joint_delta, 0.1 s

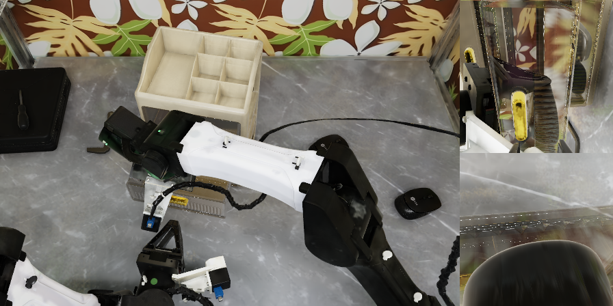R joints 61 130 119 -58 21 -113, 299 128 115, 46 12 -88, 13 97 20, 70. L joints -89 82 6 59 -78 74, 167 103 123, 98 -17 -8, -7 3 -100, 24. Camera -125 4 779, 57 0 -82, 0 -100 0

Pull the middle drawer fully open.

R500487538443499501499
